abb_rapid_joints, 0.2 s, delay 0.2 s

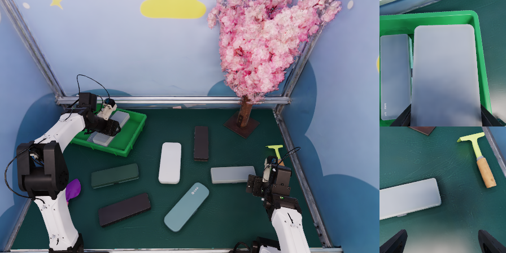R joints -11 49 26 -24 0 -2, 253 -357 101, 65 -14 -75, -20 -98 0, 92. L joints 1 117 97 -39 13 17, 508 274 124, 49 -22 -84, -35 -93 4, 68. Camera -132 -54 891, 65 -2 -76, -1 -100 2
T_ROB_R: MoveAbsJ [-10.9,49.0,25.8,-24.1,-0.4,-1.5], vmax, fine, tool0;
T_ROB_R: g_MoveTo 91.8;
T_ROB_L: MoveAbsJ [0.9,117.2,96.9,-39.3,13.0,17.4], vmax, fine, tool0;
T_ROB_L: g_MoveTo 67.8;

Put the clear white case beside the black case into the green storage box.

T_ROB_L: MoveAbsJ [1.0,120.3,100.8,-37.1,10.2,15.0], vmax, fine, tool0;
T_ROB_L: g_MoveTo 56.5;
